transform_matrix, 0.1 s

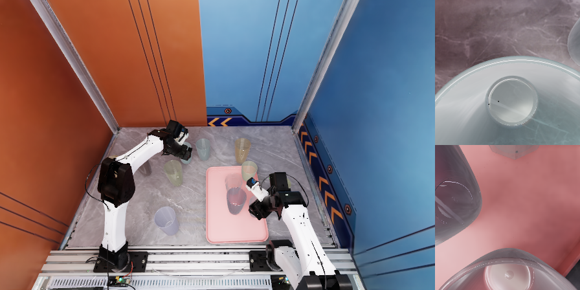R 194 -251 95, 32 30 -90, 64 -76 -3, 76. L 479 108 91, 37 -15 -92, -38 -92 0, 93. Camera -127 -87 880, 64 1 -77, -1 -100 -1
right matrix: 0.696 0.644 0.317 0.194 0.571 -0.764 0.300 -0.251 0.436 -0.027 -0.900 0.095; gripper: 0.076
left matrix: 0.845 -0.384 0.372 0.479 -0.352 -0.923 -0.153 0.108 0.402 -0.002 -0.916 0.091; gripper: 0.093

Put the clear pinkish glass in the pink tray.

right matrix: 0.676 0.651 0.345 0.199 0.577 -0.759 0.302 -0.251 0.458 -0.005 -0.889 0.089; gripper: 0.061
left matrix: 0.822 -0.384 0.421 0.500 -0.344 -0.924 -0.170 0.095 0.453 -0.005 -0.891 0.101; gripper: 0.094
